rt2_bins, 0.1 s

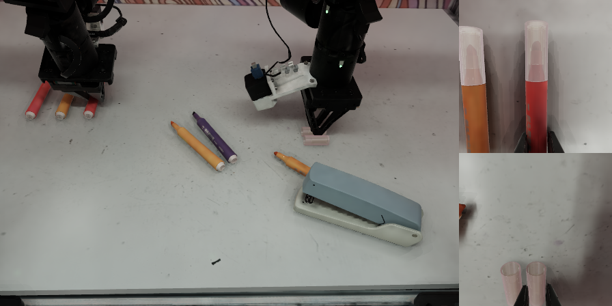R 298 -147 22, 0 0 -100, 100 2 0, 17. L 378 209 15, 34 2 -94, 0 -100 -2, 14. Camera -142 9 411, 70 -4 -71, -2 -100 3

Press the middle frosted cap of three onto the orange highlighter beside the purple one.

0 128 128 126 127 129 128 210 128 128 128 128 128 128 255
